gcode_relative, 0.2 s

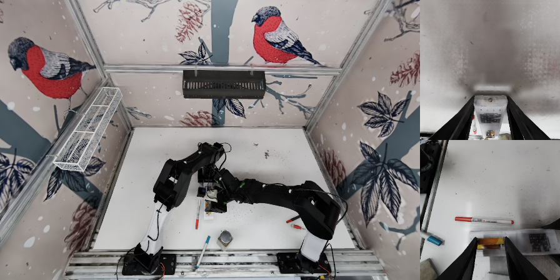R 217 77 54, -2 63 -77, 100 -3 -5, 42. L 341 76 15, -13 1 -99, 1 -100 -2, 49. Camera -99 85 884, 64 -2 -76, -1 -100 2

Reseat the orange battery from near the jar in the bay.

T1 G91 G1 X0.7 Y-5.5 Z7.2 A0.0 B0.0 C0.0 S35.4
T2 G91 G1 X0.0 Y0.0 Z0.0 A0.0 B0.0 C0.0 S5.8
